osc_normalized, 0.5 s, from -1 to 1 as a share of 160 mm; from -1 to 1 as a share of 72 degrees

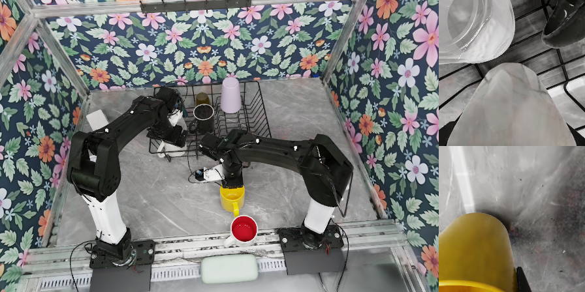R 191 -62 79, 1 -1 -100, 100 -3 1, 7. L 374 144 98, 18 -8 -98, -41 -91 -1, 94. Camera -162 -8 885, 53 -3 -85, -8 -100 -2

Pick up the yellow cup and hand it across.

[0.262, 0.292, 0.512, 0.226, -0.058, -0.032, 1.00, -0.005, 0.009, -0.010, -0.002, 0.006, 0.002, -0.99]
